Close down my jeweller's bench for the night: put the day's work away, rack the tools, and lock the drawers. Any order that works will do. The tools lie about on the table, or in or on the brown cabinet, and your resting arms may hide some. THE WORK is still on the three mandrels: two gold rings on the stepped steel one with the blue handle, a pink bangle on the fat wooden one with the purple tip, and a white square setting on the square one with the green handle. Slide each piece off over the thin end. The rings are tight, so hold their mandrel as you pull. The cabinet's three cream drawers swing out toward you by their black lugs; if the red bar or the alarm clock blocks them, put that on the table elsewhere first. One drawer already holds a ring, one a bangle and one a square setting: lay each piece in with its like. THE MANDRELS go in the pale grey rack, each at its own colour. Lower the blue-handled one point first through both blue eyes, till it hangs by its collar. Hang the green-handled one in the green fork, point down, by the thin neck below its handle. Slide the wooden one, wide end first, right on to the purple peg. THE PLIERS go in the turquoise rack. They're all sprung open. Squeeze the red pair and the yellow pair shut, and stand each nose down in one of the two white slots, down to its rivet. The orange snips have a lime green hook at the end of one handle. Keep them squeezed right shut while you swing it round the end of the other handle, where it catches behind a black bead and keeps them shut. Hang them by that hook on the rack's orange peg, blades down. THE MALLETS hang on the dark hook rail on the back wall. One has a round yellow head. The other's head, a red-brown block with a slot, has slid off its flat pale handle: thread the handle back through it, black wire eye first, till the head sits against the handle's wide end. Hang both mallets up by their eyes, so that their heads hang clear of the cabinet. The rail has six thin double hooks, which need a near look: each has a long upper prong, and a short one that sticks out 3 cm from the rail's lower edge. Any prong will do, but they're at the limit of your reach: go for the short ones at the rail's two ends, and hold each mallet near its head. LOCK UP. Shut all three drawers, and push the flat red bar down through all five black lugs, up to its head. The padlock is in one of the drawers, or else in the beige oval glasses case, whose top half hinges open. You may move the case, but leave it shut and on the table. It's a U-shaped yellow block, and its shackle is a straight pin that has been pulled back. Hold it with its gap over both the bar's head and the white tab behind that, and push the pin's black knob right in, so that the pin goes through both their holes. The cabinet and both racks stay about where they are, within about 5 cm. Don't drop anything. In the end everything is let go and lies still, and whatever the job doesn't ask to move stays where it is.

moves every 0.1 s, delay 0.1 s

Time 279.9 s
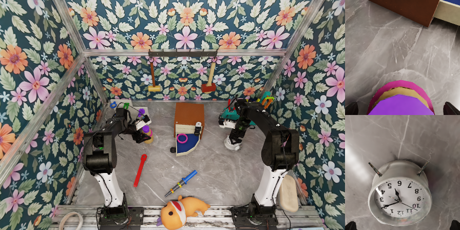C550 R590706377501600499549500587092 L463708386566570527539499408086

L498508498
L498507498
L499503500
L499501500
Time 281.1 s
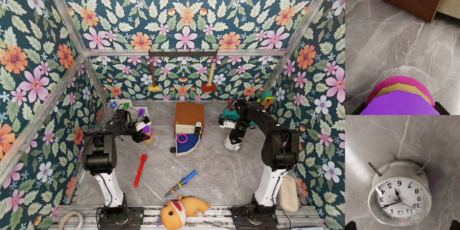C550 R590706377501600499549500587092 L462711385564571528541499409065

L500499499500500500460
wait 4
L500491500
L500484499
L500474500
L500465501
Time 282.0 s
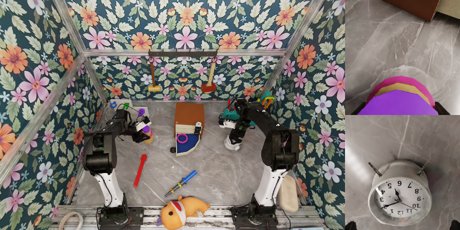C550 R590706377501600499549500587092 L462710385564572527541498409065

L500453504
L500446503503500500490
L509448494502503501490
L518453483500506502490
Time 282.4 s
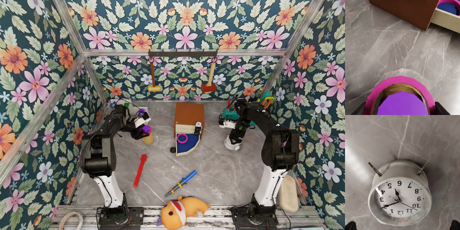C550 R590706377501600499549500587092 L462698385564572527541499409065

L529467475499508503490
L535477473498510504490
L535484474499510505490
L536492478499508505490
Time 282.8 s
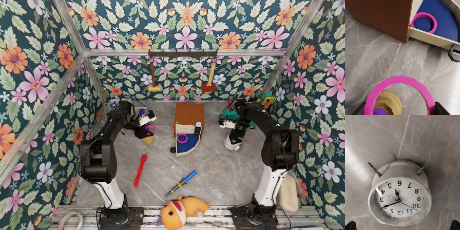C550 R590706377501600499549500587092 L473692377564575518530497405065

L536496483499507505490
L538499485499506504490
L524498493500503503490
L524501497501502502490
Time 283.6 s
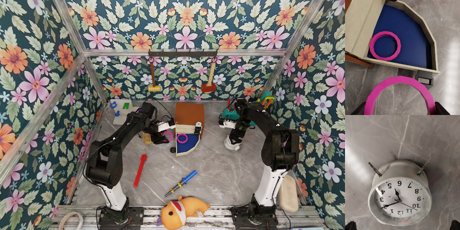C550 R590706377501600499549500587092 L496694367560580506514497401065

L531511510502501502490
L538512512502502502490
L531506511503502500490
L531506514504502500490
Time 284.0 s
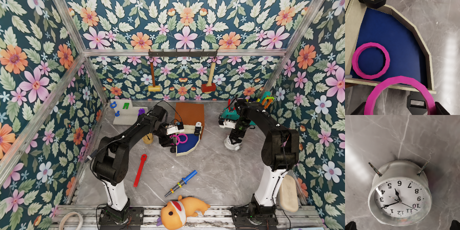C550 R590706377501600499549500587092 L505700365557582502510495401065

L531507515504501500490
L533510517504501500490
L531515513504502500490
L522516512504501499490
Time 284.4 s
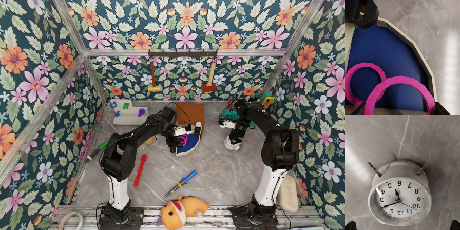C550 R590706377501600499549500587092 L514705366556583501508496400065

L515514514504500499490
L510508514504499498490
L508510511503499499490
L506510508
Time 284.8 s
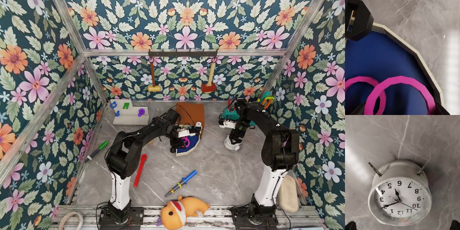C550 R590706377501600499549500587092 L516708368556583503508498400065

L504513506
L503514505
L503514506
L504513507
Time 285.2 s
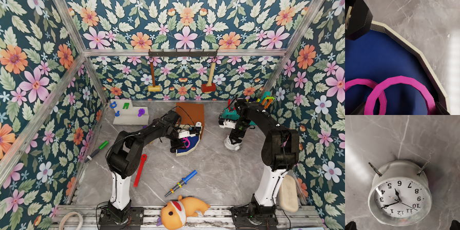C550 R590706377501600499549500587092 L517711368556583503508499400065

L504513506
L503510506
L503507505
L503504505
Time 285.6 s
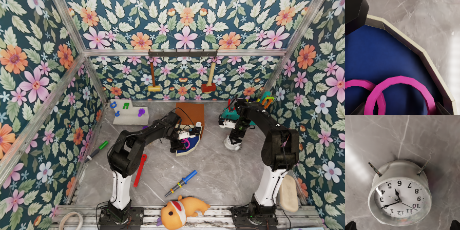C550 R590706377501600499549500587092 L517713368556583503508499400065

L503503505
L503504505
L503504505
L502503504
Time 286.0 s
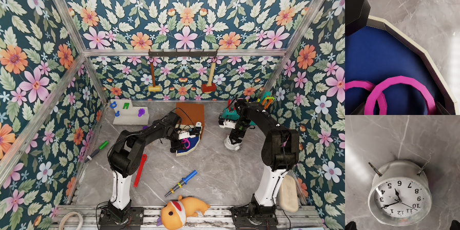C550 R590706377501600499549500587092 L517714369556583504508499400065

L502501503
L502498503
L501498502
L501498502
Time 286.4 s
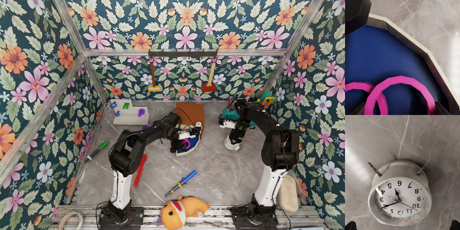C550 R590706377501600499549500587092 L517715369556583504508499400065

L501498502
L501498501
L501498501
L501498501
L501498501
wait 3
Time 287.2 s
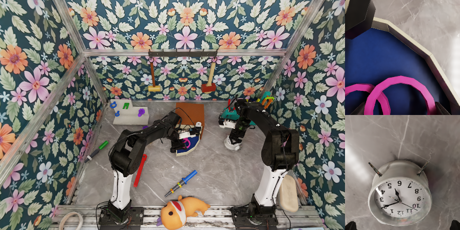C550 R590706377501600499549500587092 L518714370556582504508500400065

hold
L499500499499500500514
L499500499499500500512
L499500499499500500510
hold
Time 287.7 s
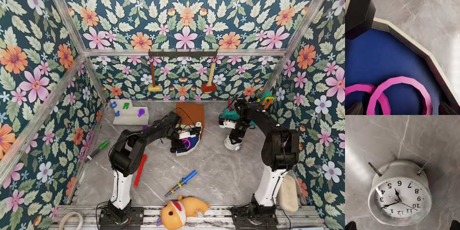C550 R590706377501600499549500587092 L518714370557582504508500400076

hold
hold
hold
hold
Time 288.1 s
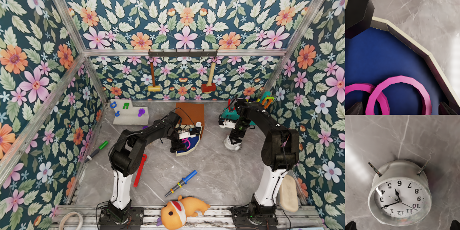C550 R590706377501600499549500587092 L517714370556583504508499400076

L499483501
L498466501
L490450501502497495474
L481442498503494491474
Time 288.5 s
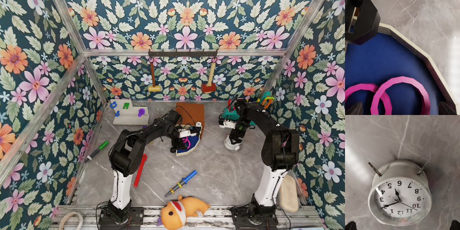C550 R590706377501600499549500587092 L518709371556583504508499400064

L467452495503490486460
L459466497504487482463
L464497497503488482462
L473516501504491483480
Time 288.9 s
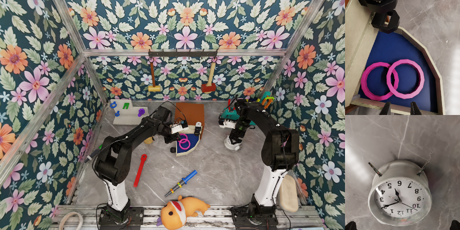C550 R590706377501600499549500587092 L505700370565575514522499402003

L486519504506494485500
L491518506508495486500
L493518509510495486500
L494517509509496487500
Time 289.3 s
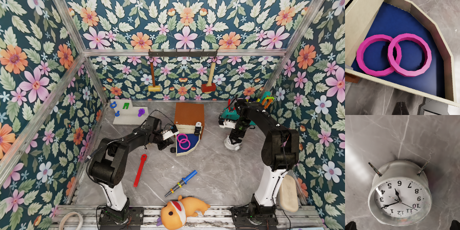C550 R590706377501600499549500587092 L500711368571568519529496404000

L504514509508497490500
L514508508507498492500
L525500506508497491500
L532496503508495489500
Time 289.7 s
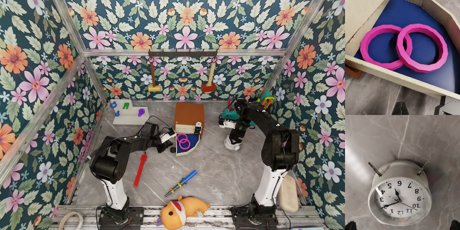C550 R590706377501600499549500587092 L501716371574562524533497406000

L535496505508492487500
L534496510509488485500
L532494517511485483500
L530490522512483482500
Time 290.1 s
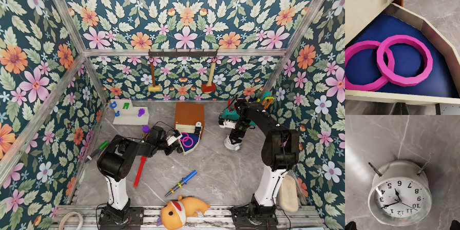C550 R590706377501600499549500587092 L512719370579553531539496408000

L526485527514483482500
L521481530514483483500
L512480525513487487500
L509479525513487487500
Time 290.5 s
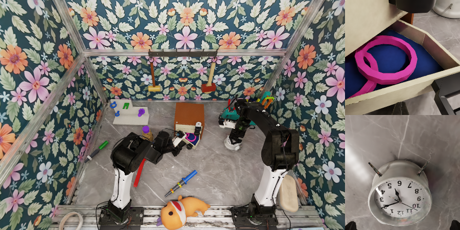C550 R590706377501600499549500587092 L520721375580541544550496413000

L508477525513488488500
L508477524514488488500
L506477522513489489500
L504477520512490490500
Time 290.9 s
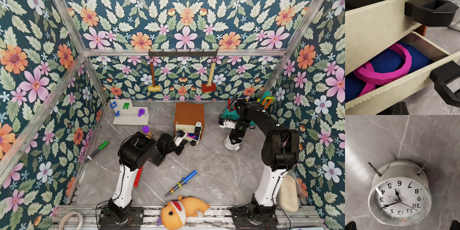C550 R590706377501600499549500587092 L523721379579533552556497417000

L502478519512491491500
L501478518510493493500
L499479517509495494500
L498481516508496495500
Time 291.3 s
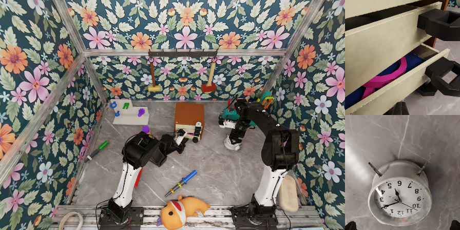C550 R590706377501600499549500587092 L524719383578528556559497420000

L498483513507496496500
L497487509506496497500
L496488507505496497500
L496488507505496497500
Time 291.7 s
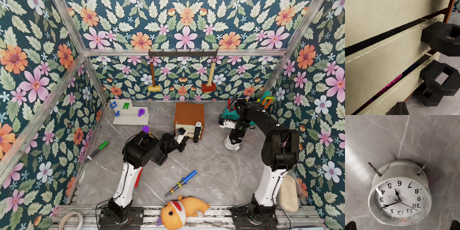C550 R590706377501600499549500587092 L525718384578526557559498420000

L496488507506497498500
L496488507506497498500
L496489506505497498500
L497492505504497498500
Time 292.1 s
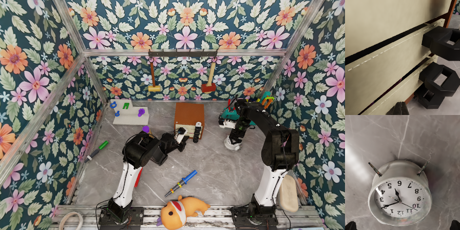C550 R590706377501600499549500587092 L525716385578523558560499420000

L497495503503498499500
L497498502
L497498502
L498499501
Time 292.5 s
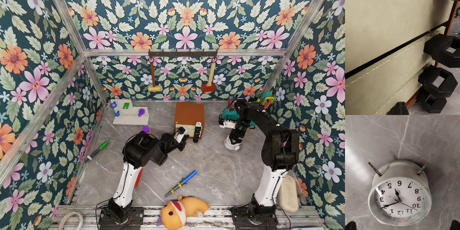C550 R590706377501600499549500587092 L525716385578522559561499421000

L498498501
L498499501
L498499501
L498500501
hold
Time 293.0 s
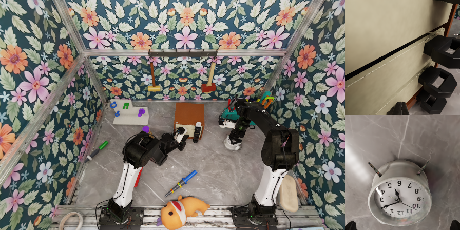C550 R590706377501600499549500587092 L525715385577521560561500421000

hold
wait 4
L492499488
L485497474
L487496472
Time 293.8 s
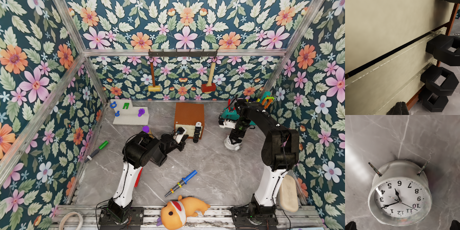C550 R590706377501600499549500587092 L520717384575522563564500423000

L505474472500500499518
L520453477502497497518
L529449478501491497532
L534458477497486498519
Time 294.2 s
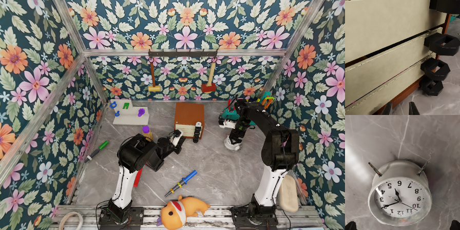C550 R590706377501600499549500587092 L521705379570517569570503429026

L528481482493481500523
L520495488490477502513
L515500493491474502514
L512499494492473502508
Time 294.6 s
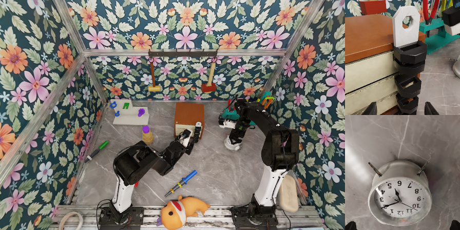C550 R590706377501600499549500587092 L529699375554518582583501444051

L512498493493473501500
L510502492493474501500
L509509491493474502500
L508517490492474503500
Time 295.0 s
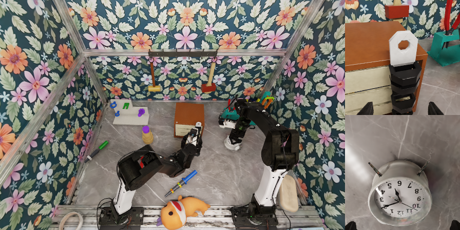C550 R590706377501600499549500587092 L533693375531517594595497470055

L505522490492482505500
L503523489493484505500
L503521489493485505500
L508519489494486505500
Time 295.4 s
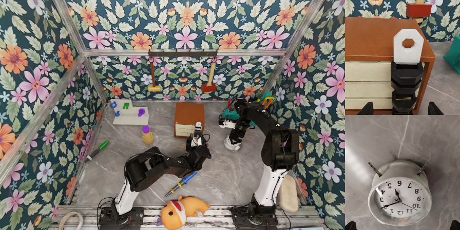C550 R590706377501600499549500587092 L533695375509519598600496492055

L512518486494487505500
L510519485493486505500
L508520486493486505500
L504519487494491506500
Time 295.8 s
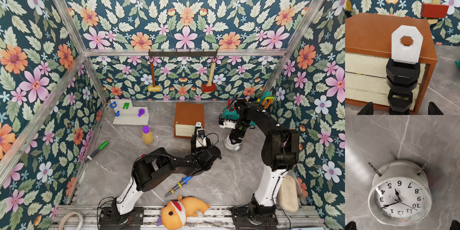C550 R590706377501600499549500587092 L537695375493520598599493508055

L500520486494496507500
L499519486494500508500
L503515488495502507500
L506514489495503506500
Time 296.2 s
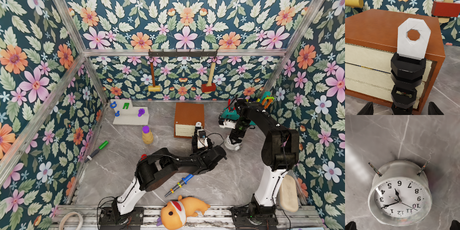C550 R590706377501600499549500587092 L535697375487521597599495515055

L507513489495504505500
L507511490496504505500
L505508493497503504500
L503505497497502503500
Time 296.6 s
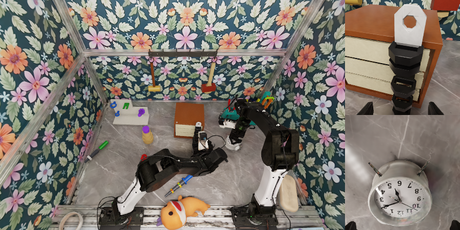C550 R590706377501600499549500587092 L537699372488523597599498513055

L501504500498501502500
L501502501
hold
hold
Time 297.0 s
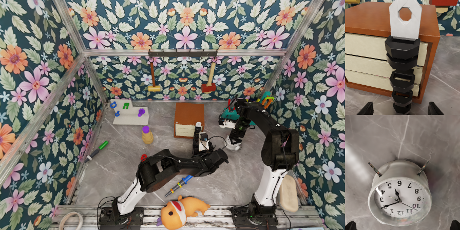C550 R590706377501600499549500587092 L537700372488525596599500512055

hold
hold
L498502510
L497503518
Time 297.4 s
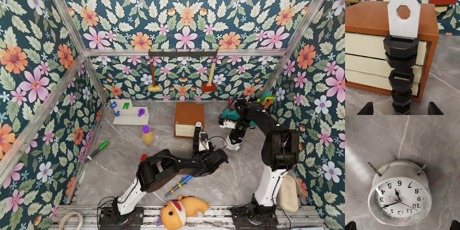C550 R590706377501600499549500587092 L537700372489525596599500511055

L497504522
L497501520
L498499517
L501497514
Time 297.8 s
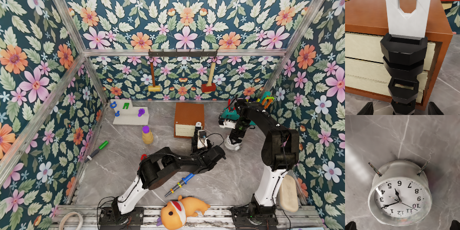C550 R590706377501600499549500587092 L536703377488526596599501512055

L502497513
L500498513
L499499513
L499499512
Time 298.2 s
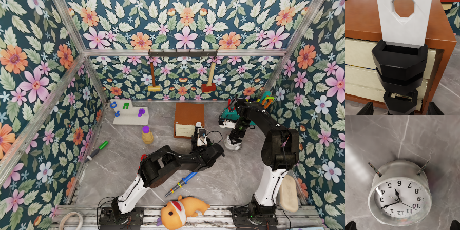C550 R590706377501600499549500587092 L536703380489526596599501512055

L499499512
L499498509
L500497507
L500496505
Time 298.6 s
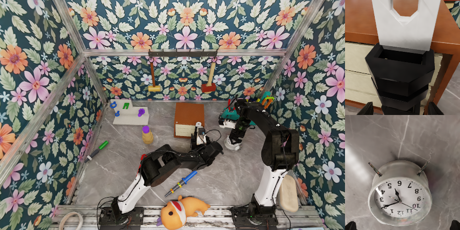C550 R590706377501600499549500587092 L536704382489526596599501511055

L501496504
L500496503
L500497503
L499497503
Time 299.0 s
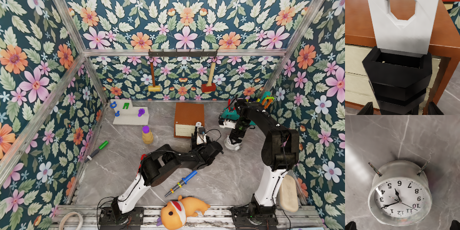C550 R590706377501600499549500587092 L536704383489525596599500511055

L499498502
L499499501
L500499500
L500500500500500500495
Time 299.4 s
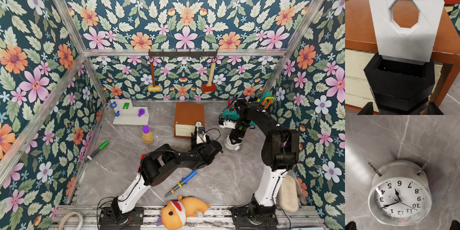C550 R590706377501600499549500587092 L536703383489525596599500511055

L500500499500500500495
L500500499500500500493
L500500500500500500493
L500500500500500500493
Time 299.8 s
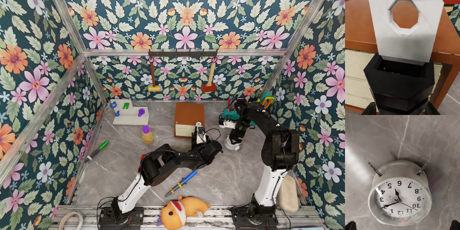C550 R590706377501600499549500587092 L536703383489525596599500511046

L500500500500500500493
L500500500500500500493
L500500499500500500493
L500500500500500500493
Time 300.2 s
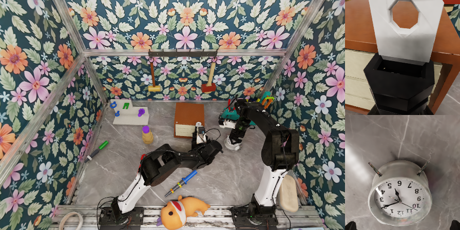C550 R590706377501600499549500587092 L536703383489525596599500511037

L500500500500500500493
L500500500500500500493
L500500500500500500495
L500500499500500500495
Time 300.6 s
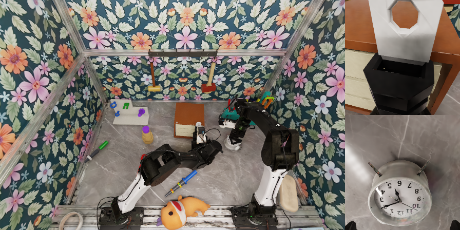C550 R590706377501600499549500587092 L536703383489525596599500511035

L500500500500500500506
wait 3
L500500497500502500500
L500500494500505500500
L499500492500507500500
L499500490499509500500
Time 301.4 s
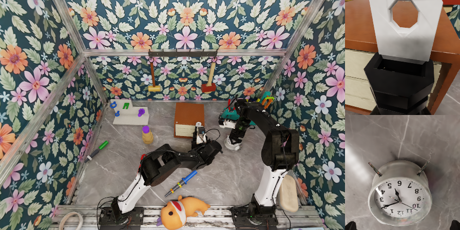C550 R590706377501600499549500587092 L536703383491524597600500509035

L498500489499509500500
L498501489499510500500
L495500486499514500500
L492501482499518500500
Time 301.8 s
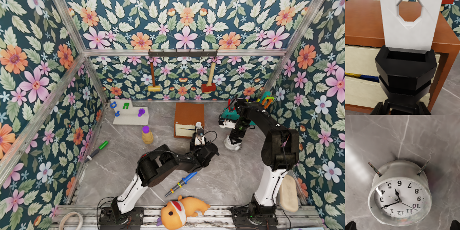C550 R590706377501600499549500587092 L535703380500523597600500500035

L490501479499523501500
L488500477499525501500
L486501477500526501500
L484501478500526501500
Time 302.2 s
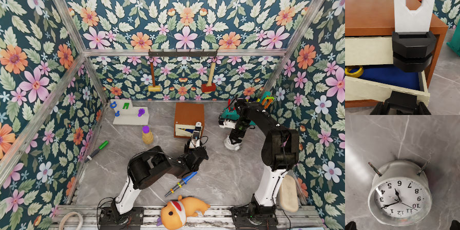C550 R590706377501600499549500587092 L531703373524524594597500476035

L483501479500526501500
L482501480500526501500
L480501482500527501500
L479501482500527502500
